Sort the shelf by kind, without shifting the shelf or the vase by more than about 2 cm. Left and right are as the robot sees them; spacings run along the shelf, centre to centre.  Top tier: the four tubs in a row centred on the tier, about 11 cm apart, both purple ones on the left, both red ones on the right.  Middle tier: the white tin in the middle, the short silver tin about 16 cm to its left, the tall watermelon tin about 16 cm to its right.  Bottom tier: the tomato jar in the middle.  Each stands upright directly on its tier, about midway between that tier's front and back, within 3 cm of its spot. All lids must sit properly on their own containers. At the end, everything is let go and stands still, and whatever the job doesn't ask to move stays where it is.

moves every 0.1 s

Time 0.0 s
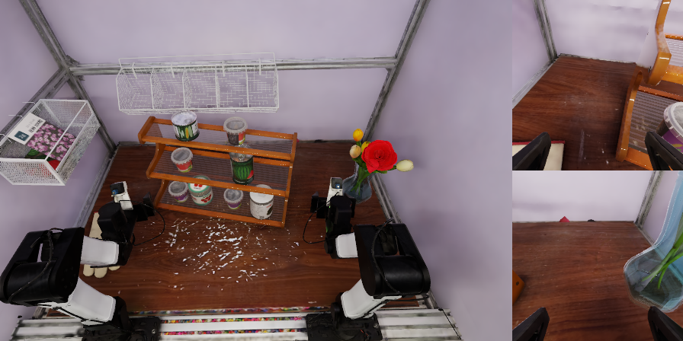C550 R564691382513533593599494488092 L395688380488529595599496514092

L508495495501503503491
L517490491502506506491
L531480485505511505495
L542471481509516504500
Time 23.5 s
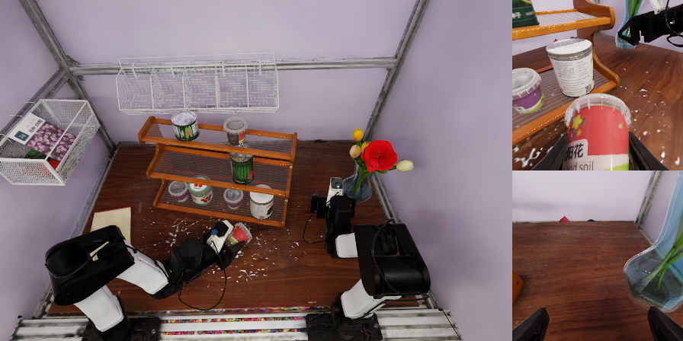C550 R564691382513533593599494488092 L485694343571530564567501425052

L509521494
L505517497
L502513499
L500509501
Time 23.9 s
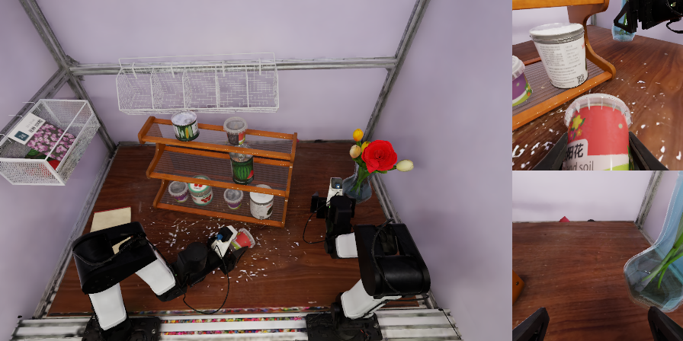C550 R564691382513533593599494488092 L487700342572531562566501424052

L500510500
L500508500
L499511500
L498511499
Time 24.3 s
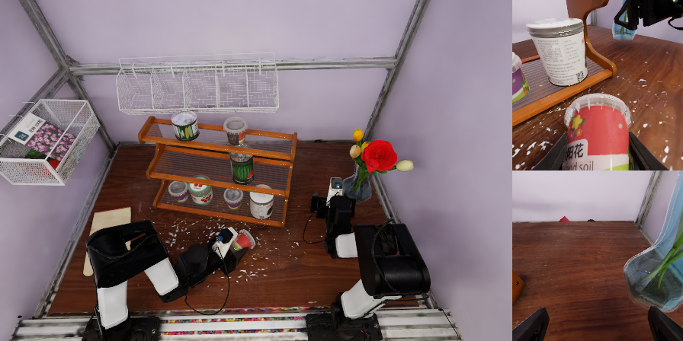C550 R564691382513533593599494488092 L488702343572530563566501425052

L498510499
L498510499
L498512499
L498511498
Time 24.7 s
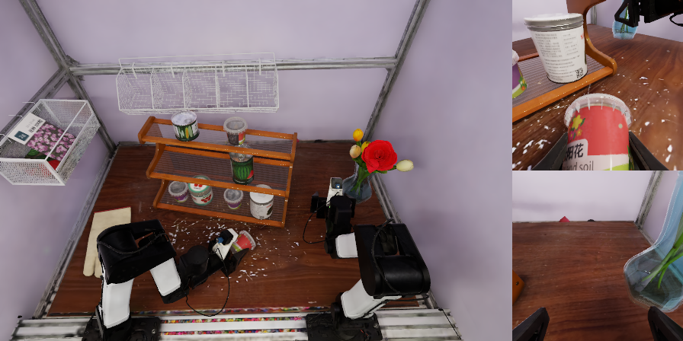C550 R564691382513533593599494488092 L488704343572530563566501425052

L498509498
L498506499
L498506498
L497507498499500501536
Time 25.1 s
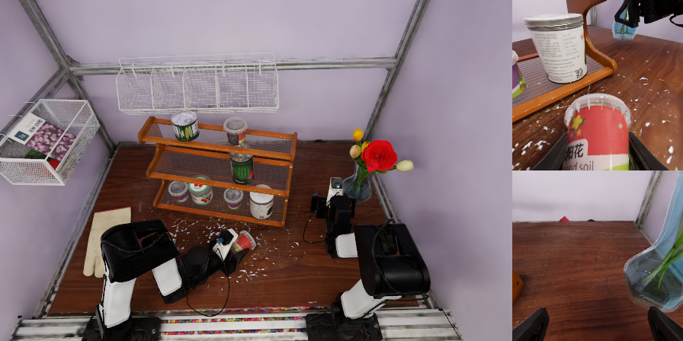C550 R564691382513533593599494488092 L488704343572529563566500425059

L497507498499500501536
L496508498499500501521
L496509497
L496510497498500503500
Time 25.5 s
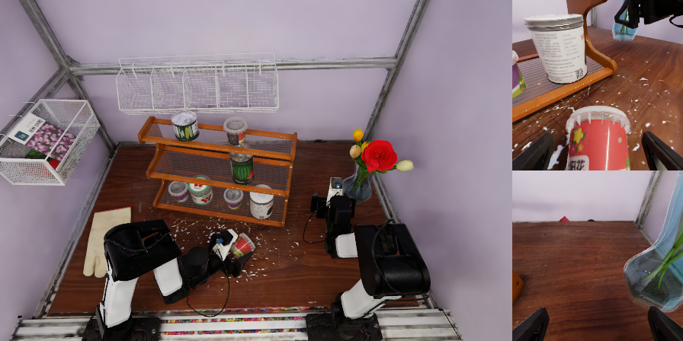C550 R564691382513533593599494488092 L488705343572528563566500425086

L496506497
L497504498
L498504498
L499502499
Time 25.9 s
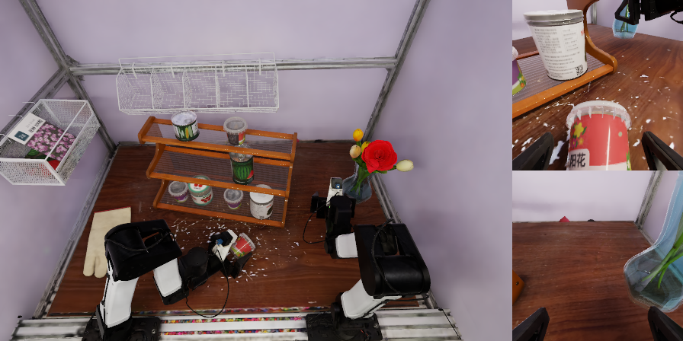C550 R564691382513533593599494488092 L487706342572529563566500425086

L499502499
L499502499
hold
hold
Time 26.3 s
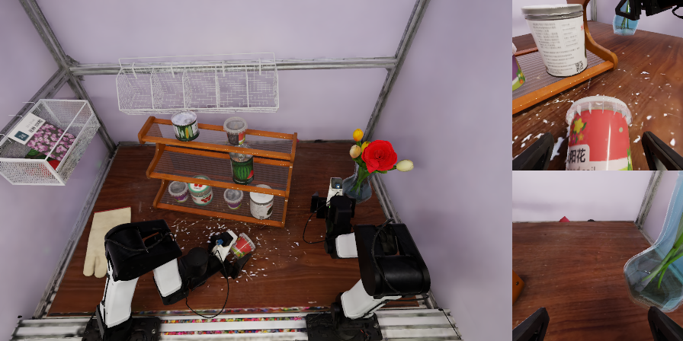C550 R564691382513533593599494488092 L487707342572531563566501425086

L501498500
L501497501
L501497501
L501497501
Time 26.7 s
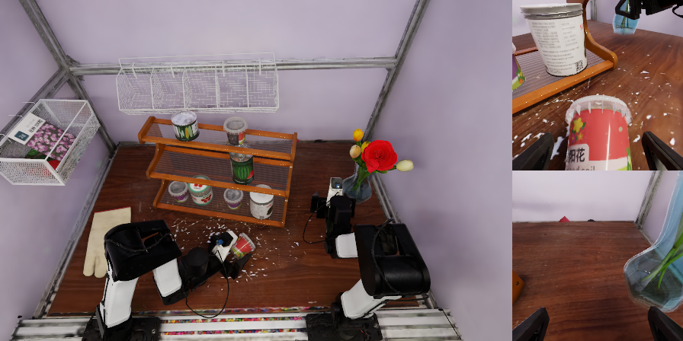C550 R564691382513533593599494488092 L487707342572531563566501425086

L501497501
L500498501
hold
hold
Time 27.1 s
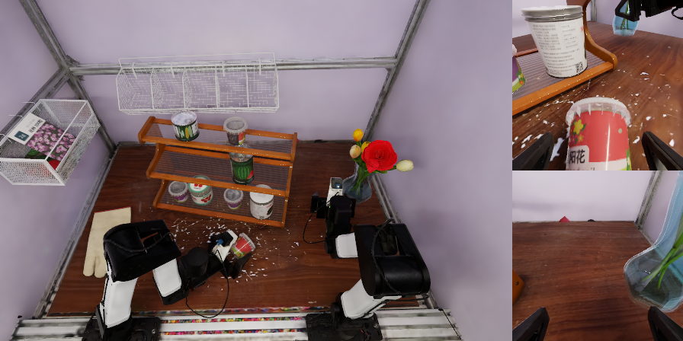C550 R564691382513533593599494488092 L487706342572531563566501425086

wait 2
L501496500498500502500
L501492500496500504500
L501490501494500506500
L501493501492500509500
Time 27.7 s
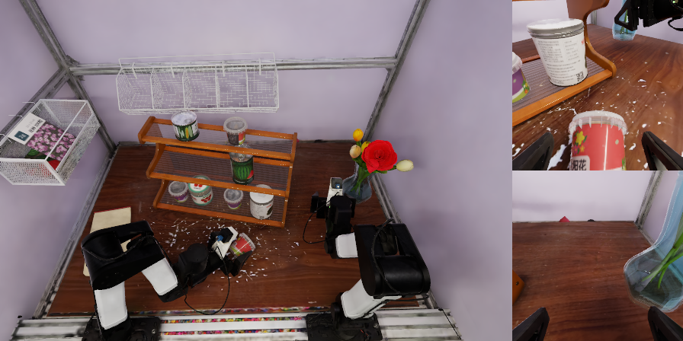C550 R564691382513533593599494488092 L488701342572531563566500425086

L500502500490500512500
L499508498488501515500
L497511497487501516500
L497511496486501516500
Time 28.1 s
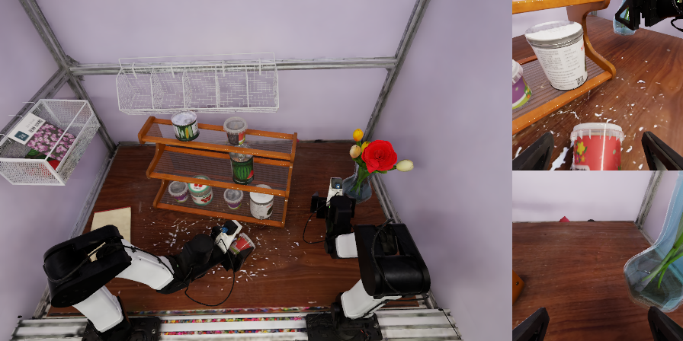C550 R564691382513533593599494488092 L489697343569540560566500425086

L496511496486500517500
L496510497485500517500
L496509497485501518500
L495509496484501518500
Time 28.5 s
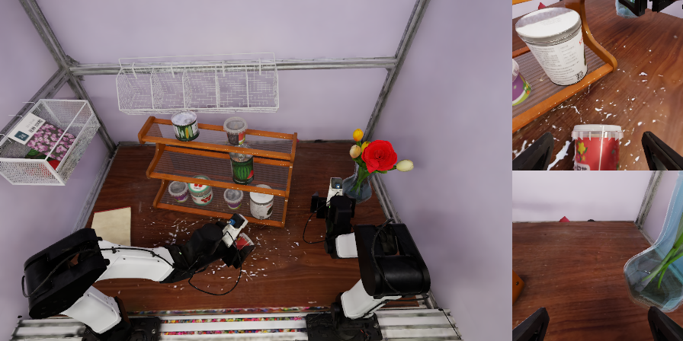C550 R564691382513533593599494488092 L489695344562556555566501425086

L494509495483501519500
L493509495482500519500
L493509494481500520500
L492510494481500521500
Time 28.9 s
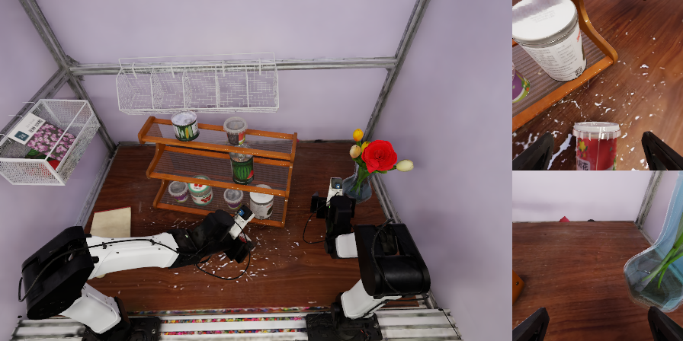C550 R564691382513533593599494488092 L490692344554569548566501425086

L491515493479500523500
L488521492478500525500
L487522490477500526500
L486521490476500526500
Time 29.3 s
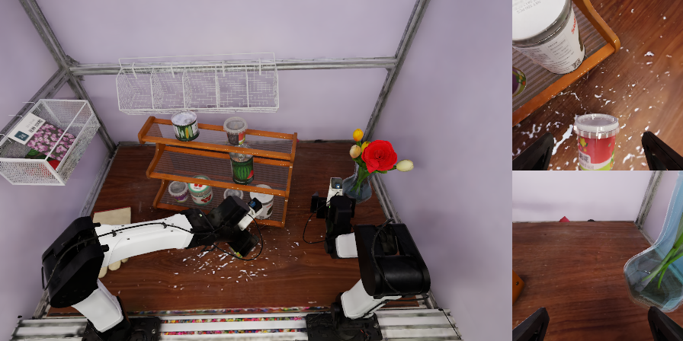C550 R564691382513533593599494488092 L492691345541583537566501425086

L486518489476500526500
L484517489476500526500
L483517487475500527500
L482517486475500527500
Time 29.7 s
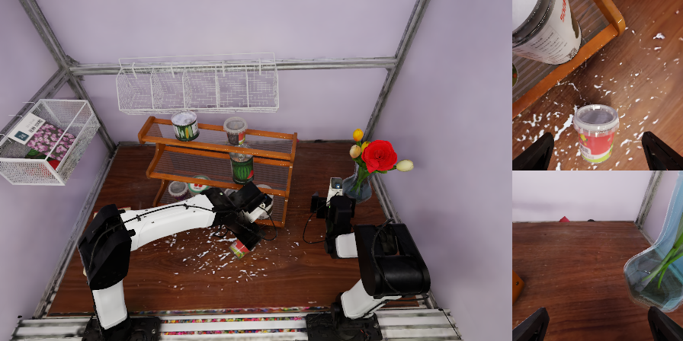C550 R564691382513533593599494488092 L493692346523595522565501424086

L481516486477500526500
L479515484478500524500
L479512484483500518500
L480511486487500513500
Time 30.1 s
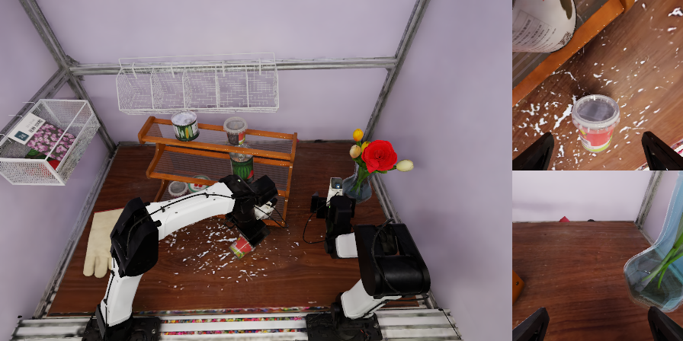C550 R564691382513533593599494488092 L492693345506600506565501424086

L482509487491500510500
L487508491493500507500
L491508494494500505500
L493508495495500505500
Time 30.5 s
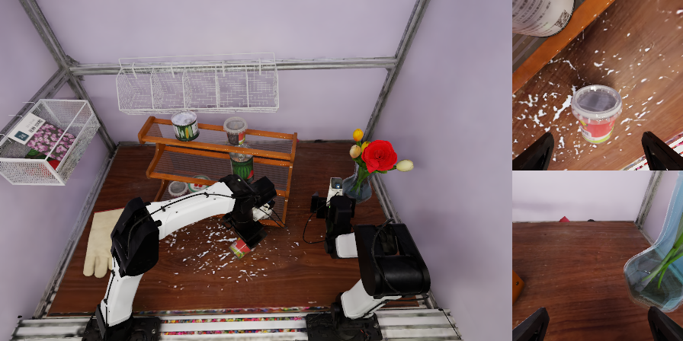C550 R564691382513533593599494488092 L490694344502600503566501424086

L495507496496500504500
L496506497497500503500
L498503498
hold
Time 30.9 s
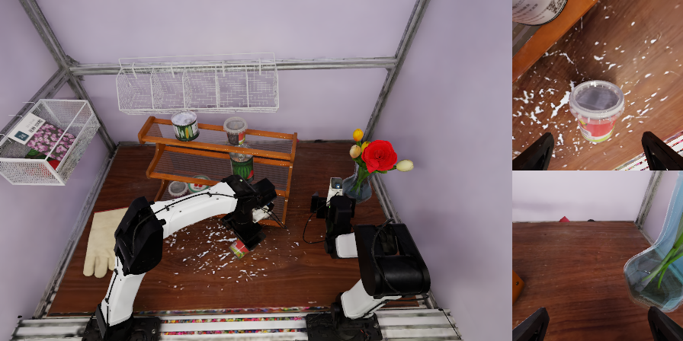C550 R564691382513533593599494488092 L488696343499600499566500425086

hold
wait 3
L501511499
L501521498500502499500
L500520498
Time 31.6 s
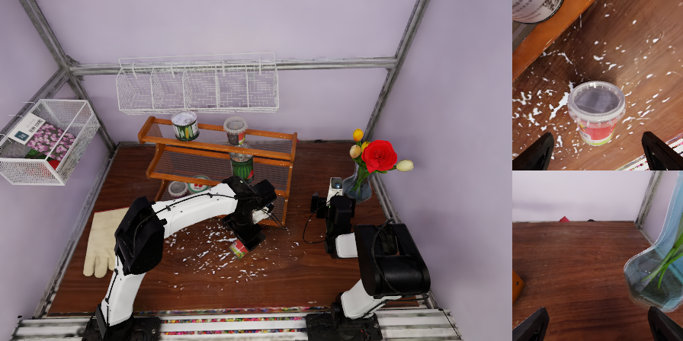C550 R564691382513533593599494488092 L488698342498600499566500424086

L499523499
L501521502501500499500
L500520502
L500519502
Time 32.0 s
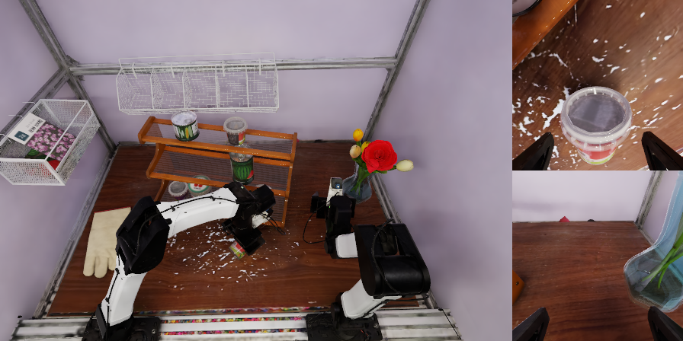C550 R564691382513533593599494488092 L488703342498600498565500424086

L500517502
L500516501
L499516501
L499515500
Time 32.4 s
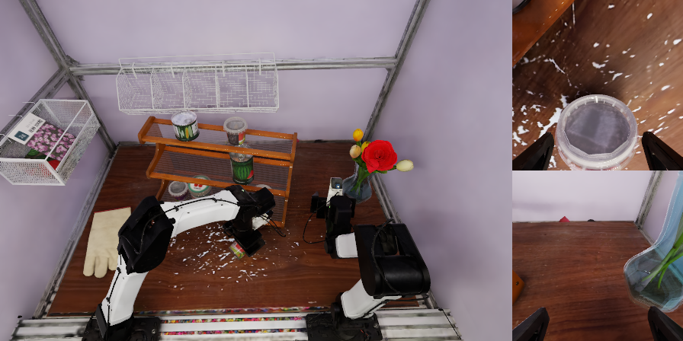C550 R564691382513533593599494488092 L488707343499600499565500424086

L498515500
L498514500
L498512500
L498509500
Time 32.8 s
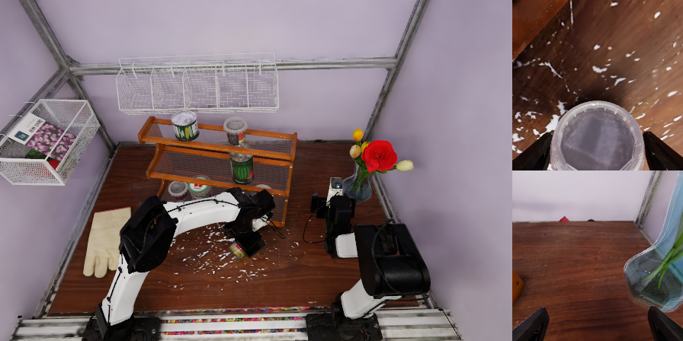C550 R564691382513533593599494488092 L488709343499600499566500424086

L498507499
L497506499
L497506498
L497504499500500501495
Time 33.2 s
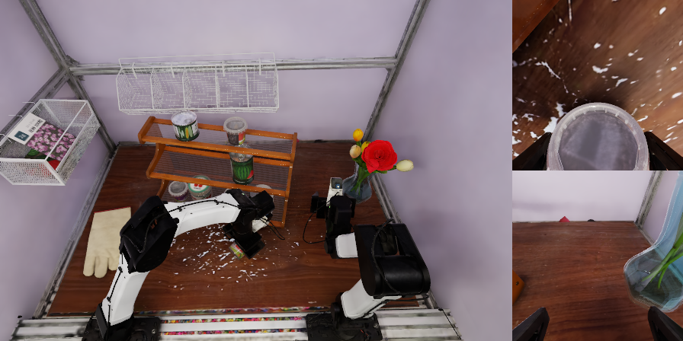C550 R564691382513533593599494488092 L488711343499600499566500425086

L499502500500500500495
L500500501500500500493
L500500500500500500493
L499500500500500500493
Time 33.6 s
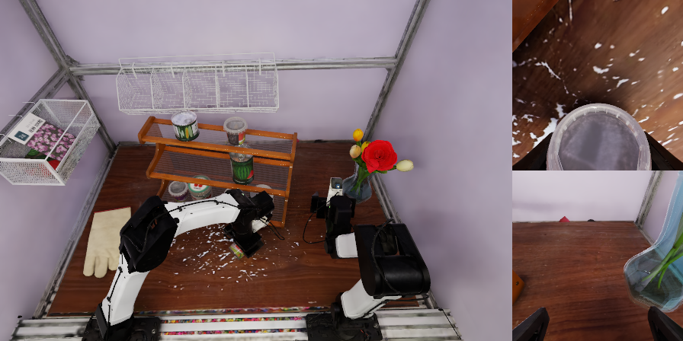C550 R564691382513533593599494488092 L488711343499600499566500425076

L499500500500500500493
L499500500500500500493
L500499500500500500493
L500499500500500500493
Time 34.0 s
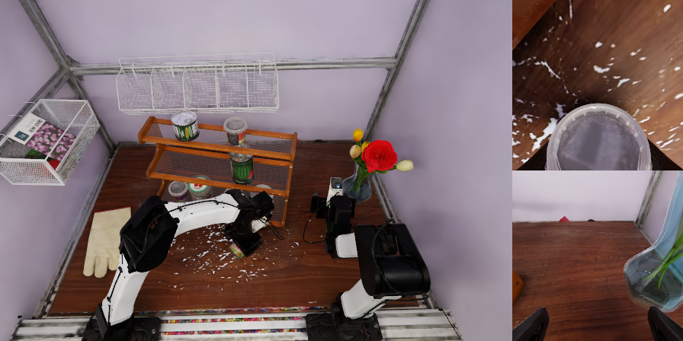C550 R564691382513533593599494488092 L488711343499600499566500425068

L500499500500500500493
L500499500500500500493
L500499500500500500493
L500499500500500500493
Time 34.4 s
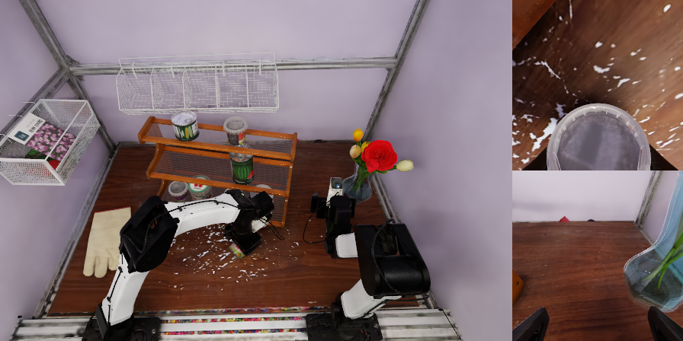C550 R564691382513533593599494488092 L488711343499600499566500425062

L500499500500500500495
L501499500500500500495
L501499500500500500506
hold
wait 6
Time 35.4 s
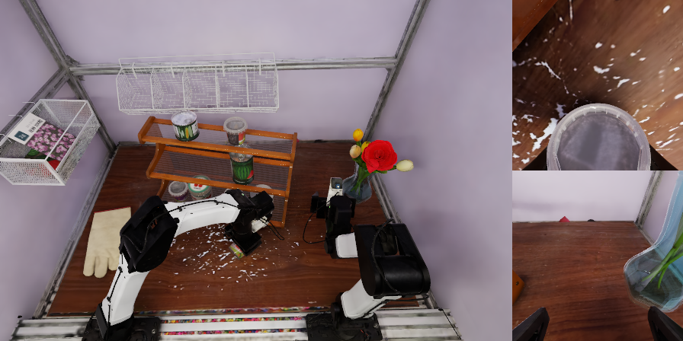C550 R564691382513533593599494488092 L488711343499600499566500425062

hold
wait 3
L499490496
L497480493
L496480491
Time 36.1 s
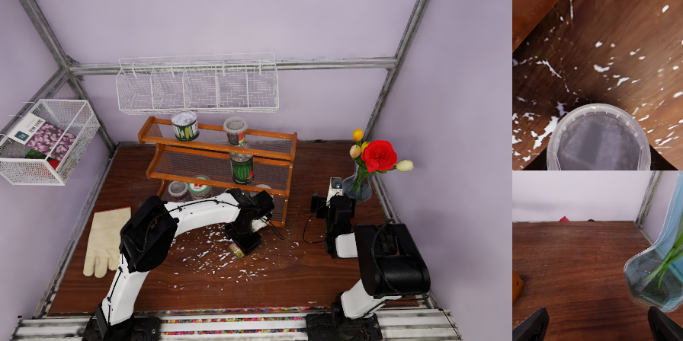C550 R564691382513533593599494488092 L487710342498600498566500425062

L496481491
L498482493
L499483495502500498500
L498485496
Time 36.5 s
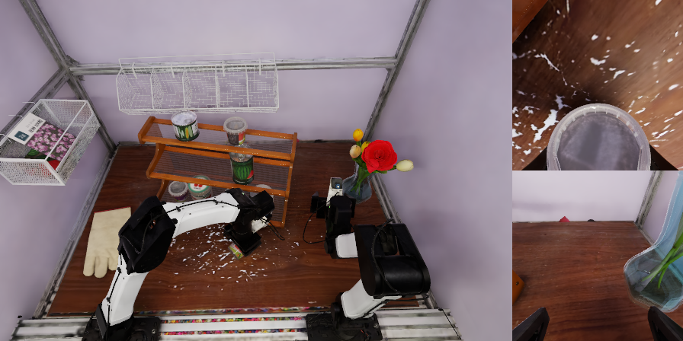C550 R564691382513533593599494488092 L487709341497600498565500424062

L497487496
L498487496
L498487496
L498488497
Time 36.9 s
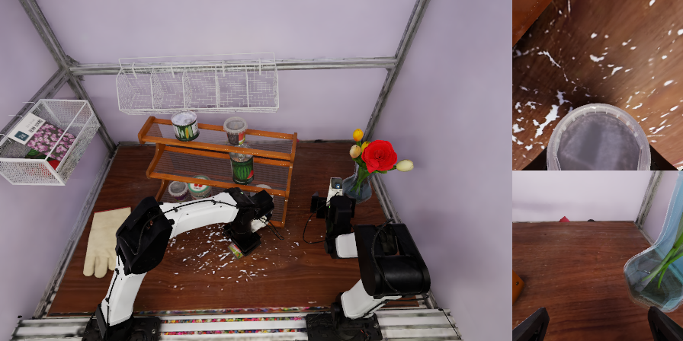C550 R564691382513533593599494488092 L487707341499600499565500424062

L498493498
L498499498
L498503498
L499503499
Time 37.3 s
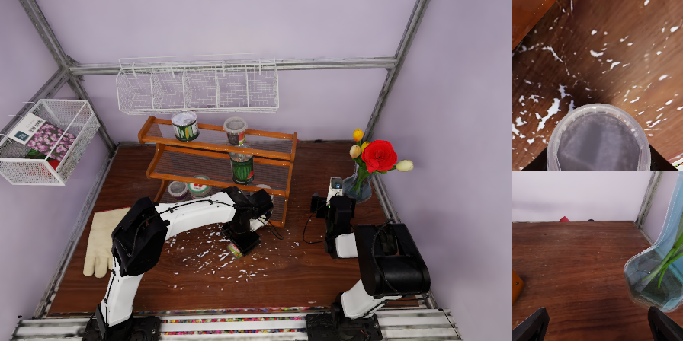C550 R564691382513533593599494488092 L487705340499600499566500425062

L500502500
L501502501
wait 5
L502488500503499496500
L502475499505499493500
L506456505510497488500
L511439513514496484500
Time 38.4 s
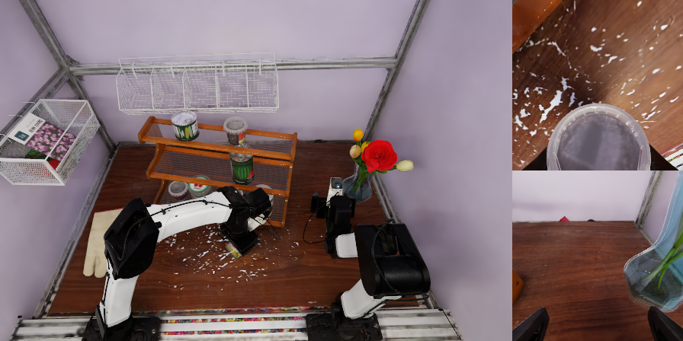C550 R564691382513533593599494488092 L486699340503600502566499425062

L516431522517494481500
L516432527519493481500
L517433531520492481500
L517433532521492481500
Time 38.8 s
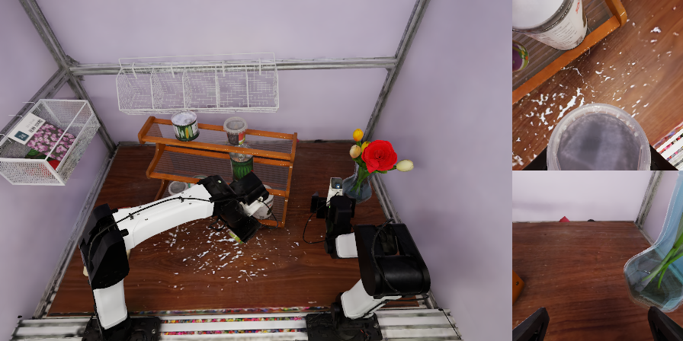C550 R564691382513533593599494488092 L490681345519597518570499429062

L518431533522492480500
L518429535522492480500
L517427536523492480500
L517425537524492479500
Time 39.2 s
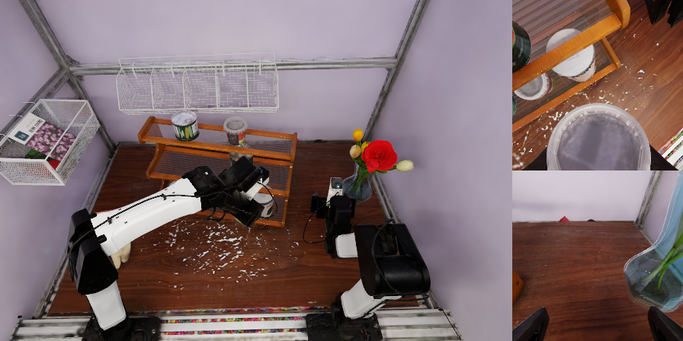C550 R564691382513533593599494488092 L495665352532588535574500432062

L515424537525491479500
L514421537525491479500
L514417538526491479500
L511434530521493483500
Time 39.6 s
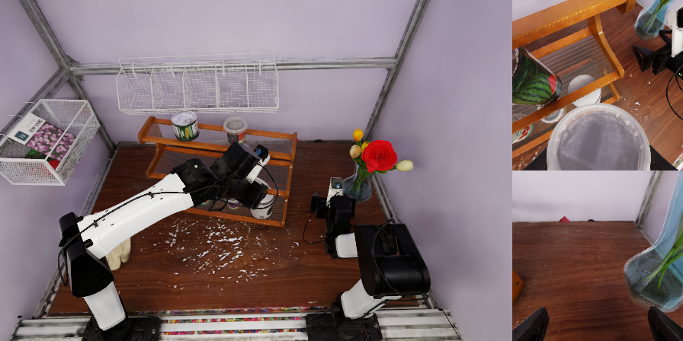C550 R564691382513533593599494488092 L499649360541575552578501437062

L509433530521492483500
L509433532522492483500
L512424537525491480500
L515427544527490480500
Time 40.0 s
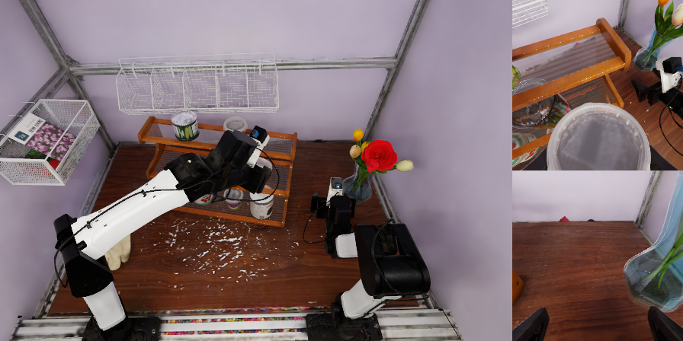C550 R564691382513533593599494488092 L502635366546561565581501442062

L515435550528489481500
L516452556527488483500
L516466560525488485500
L513473550521490488500
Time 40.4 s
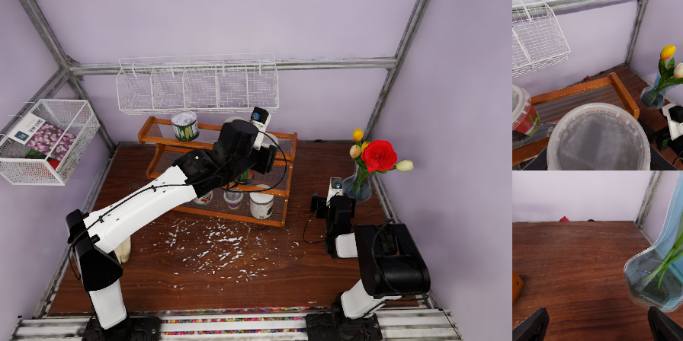C550 R564691382513533593599494488092 L507627380545542579586501449062

L512477548521491488500
L511476546522491487500
L509475541520492488500
L506484538518492489500
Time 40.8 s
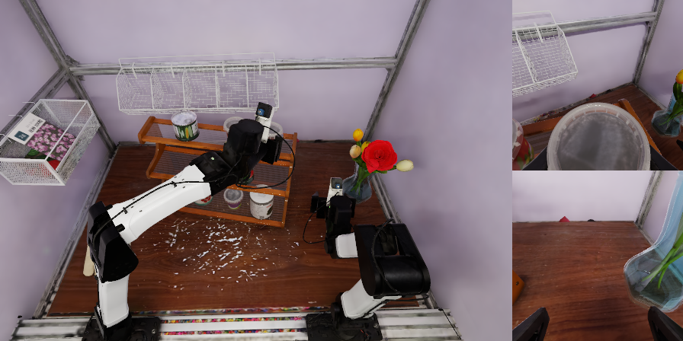C550 R564691382513533593599494488092 L511627391542528586589502455062

L505490533516493491500
L503488526514494492500
L500489518511496494500
L498491512508497495500
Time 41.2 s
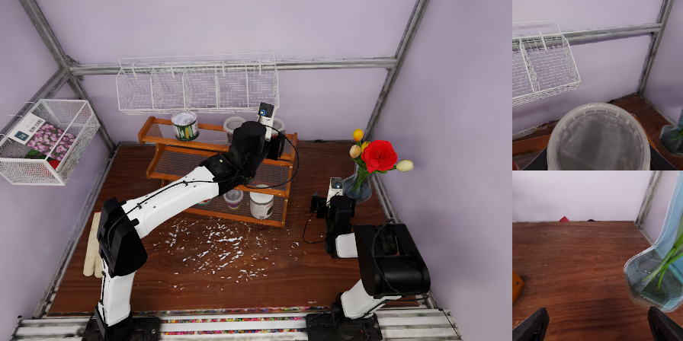C550 R564691382513533593599494488092 L512628396540521589591502458062

L497495509507497495500
L497499509506497496500
L497498508506497496500
L497496508506498496500
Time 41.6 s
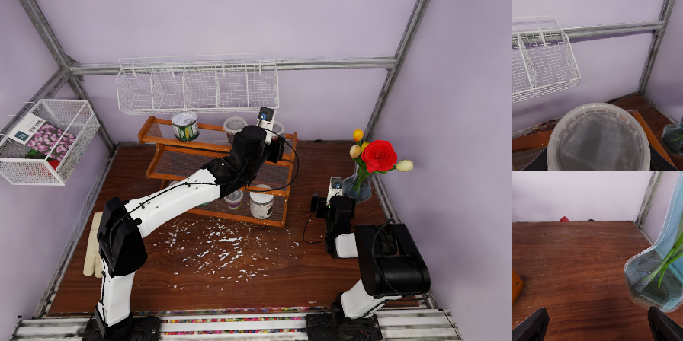C550 R564691382513533593599494488092 L512631397540520589591502459062

L497495508507498496500
L497496507506498496500
L497493507506498496500
L496495507506498497500
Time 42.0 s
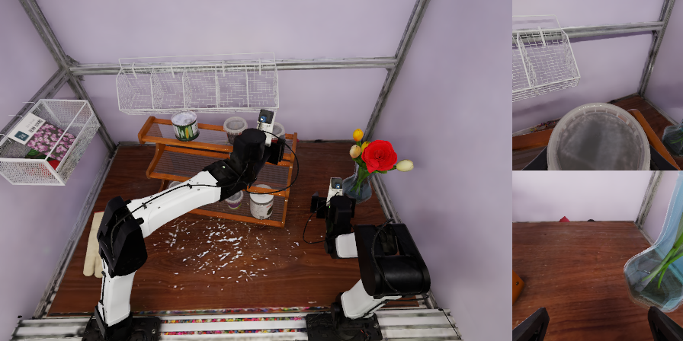C550 R564691382513533593599494488092 L513633397540518590591501459062

L496498507505498497500
L496497506505498497500
L495497506504498498500
L495497506503498499522
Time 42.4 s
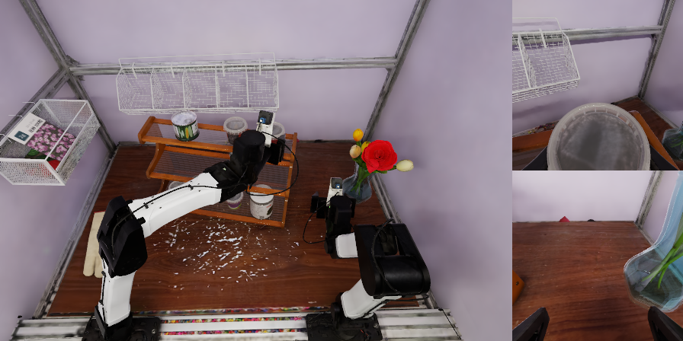C550 R564691382513533593599494488092 L513633397540516590591500459065

L495497506503498499521
L495497506503498499513
L495497506503498499500
L496496505503498499500
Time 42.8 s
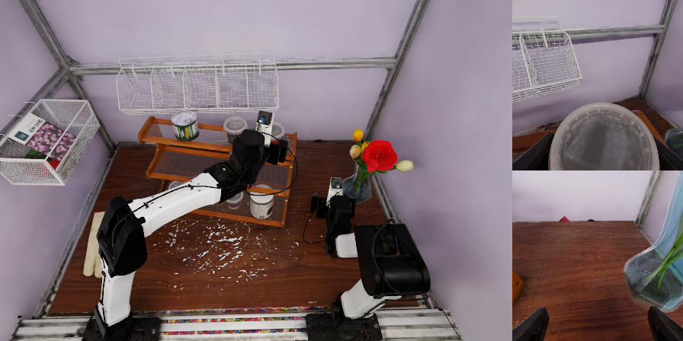C550 R564691382513533593599494488092 L512633398540516590591501460082

L498495503503499499500
L500496501
hold
hold
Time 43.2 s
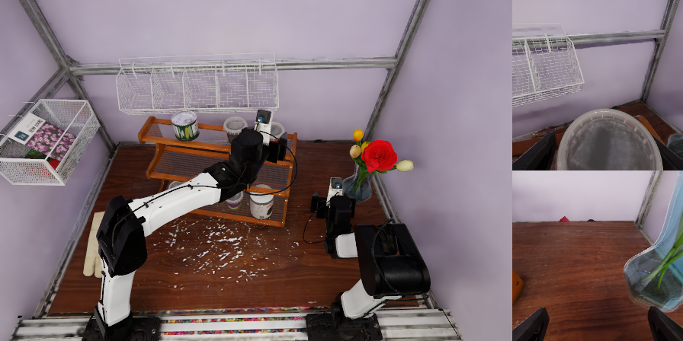C550 R564691382513533593599494488092 L512632399539513591592501461082

hold
hold
L500502500
L500502500
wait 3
L502502498499500500507
L503504497499500500507
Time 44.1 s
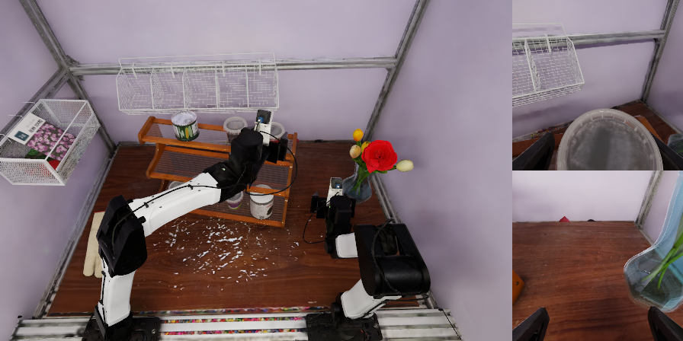C550 R564691382513533593599494488092 L512632399539513591592501461086

L503504497
L503504497
L502502498
L502502498
L502502499
L501502499
L501502499
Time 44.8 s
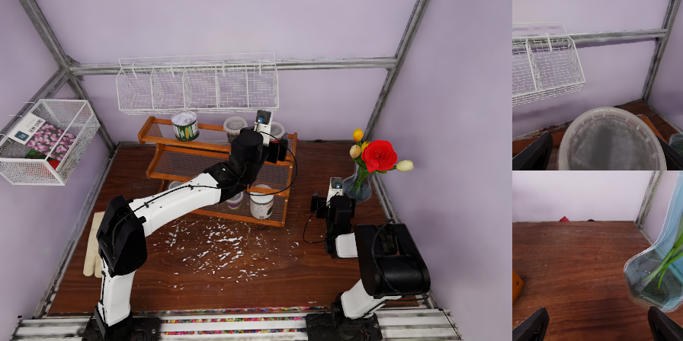C550 R564691382513533593599494488092 L511632399538513591592501461088

L501502499
L502501499
L502501499
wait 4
L496500490
L493500480
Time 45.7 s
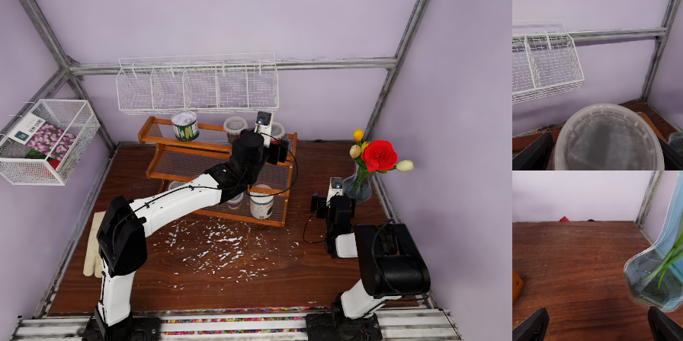C550 R564691382513533593599494488092 L512635398538515591592502461088

L484499468
L476487461503499497500
L477484471503499496500
L473483476505498494500
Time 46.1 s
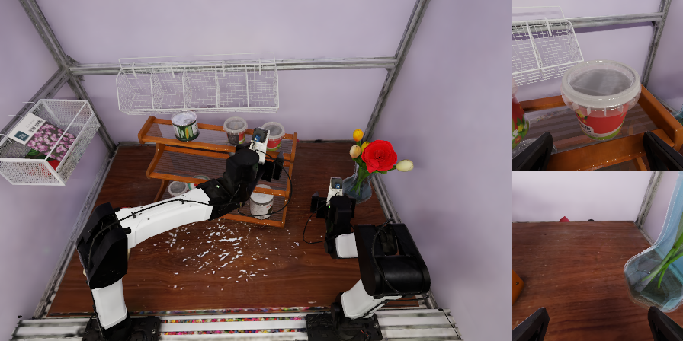C550 R564691382513533593599494488092 L507639387538518591592504460088

L469483478507498493500
L469483479506498494500
L467486479506498494500
L467490480507499494500
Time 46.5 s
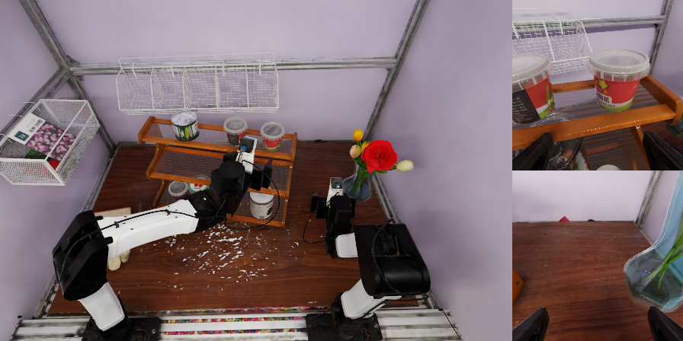C550 R564691382513533593599494488092 L499642380537515591592503462088

L469491481507500494500
L470492486508501494500
L471494489508502493500
L476494492508502494500
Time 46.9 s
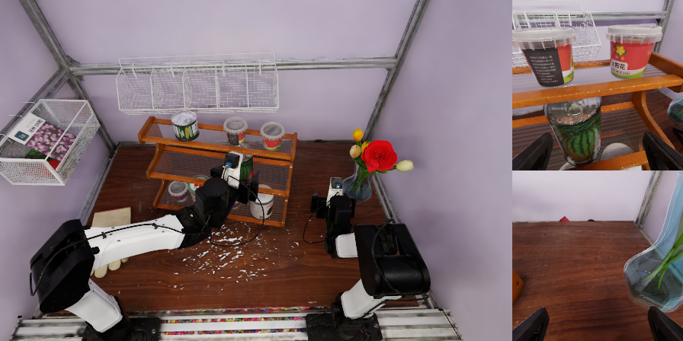C550 R564691382513533593599494488092 L490649375537514592592503462088

L479499496507504495500
L485497498507505494500
L486500498507506495500
L489497498507506495500
